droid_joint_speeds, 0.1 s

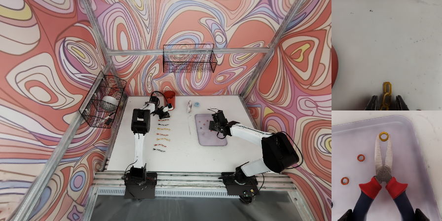R joints 22 85 45 -19 20 28, 342 -226 70, 58 -13 -80, -21 -98 0, 66. L joints -7 136 100 -36 42 62, 490 126 15, 15 -69 -71, -97 -22 1, 22. Camera -154 115 880, 63 3 -78, 0 -100 -4

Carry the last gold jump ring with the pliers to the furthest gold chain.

[0.09, 0.13, 0.22, 0.05, -0.23, -0.41, 0.35, -0.02, 0.03, 0.10, -0.09, -0.08, 0.02, 0.78]
